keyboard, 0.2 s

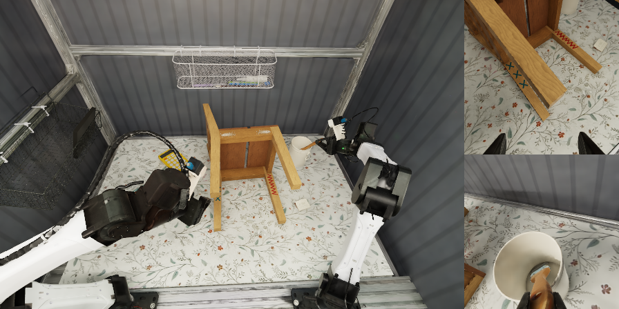R 390 645 689, -57 43 70, 82 25 52, 18. L -84 513 323, 41 64 64, 84 0 -54, 58. Camera 805, 1 73 68, 100 -2 0

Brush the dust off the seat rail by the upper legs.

R> d2 r14 s1 x18 L> x1
